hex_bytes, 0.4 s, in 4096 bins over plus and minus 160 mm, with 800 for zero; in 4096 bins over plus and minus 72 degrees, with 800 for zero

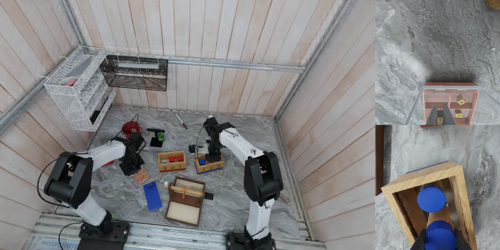R 122 785 443, -12 99 5, 3 -5 100, 29. L -247 840 390, 0 100 0, 79 0 62, 7. Camera 880, 1 77 64, 100 -2 0

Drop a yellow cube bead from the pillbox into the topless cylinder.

80080A7F68037FD800CCF800800800800800800FFF
